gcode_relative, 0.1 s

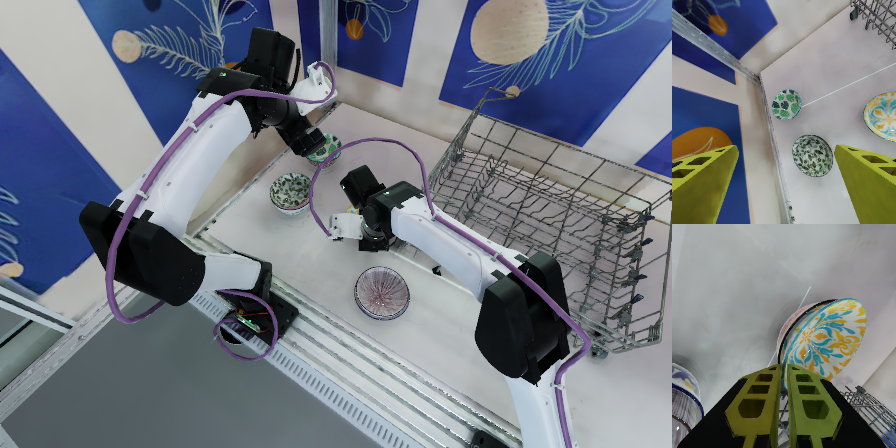R 261 156 78, 33 19 -93, 81 45 38, 4. L 302 367 295, 71 16 -69, -26 -85 -46, 93. Camera -129 6 708, 49 31 -82, 54 -84 0

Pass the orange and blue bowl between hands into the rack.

T1 G91 G1 X-1.5 Y-0.6 Z5.8 A-0.6 B0.3 C0.0 S0.0
